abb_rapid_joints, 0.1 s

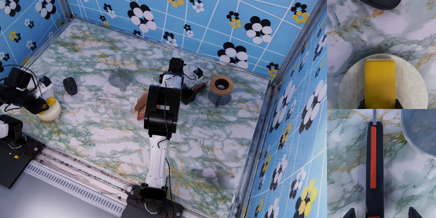R joints 15 120 83 -28 22 37, 481 -249 38, 46 -28 -85, -48 -88 3, 53. L joints 1 41 21 -46 5 12, 171 292 53, 40 -8 -91, -21 -98 0, 29. Camera -190 -422 1011, 49 21 -85, 40 -92 0
T_ROB_R: MoveAbsJ [14.7,120.5,82.8,-27.9,22.0,37.3], vmax, fine, tool0;
T_ROB_R: g_MoveTo 53.1;
T_ROB_L: MoveAbsJ [1.1,40.8,21.2,-45.8,5.3,11.9], vmax, fine, tool0;
T_ROB_L: g_MoveTo 29.0;

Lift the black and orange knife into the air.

T_ROB_R: MoveAbsJ [14.3,122.3,83.5,-25.6,20.5,36.5], vmax, fine, tool0;
T_ROB_R: g_MoveTo 52.4;
T_ROB_L: g_MoveTo 22.7;
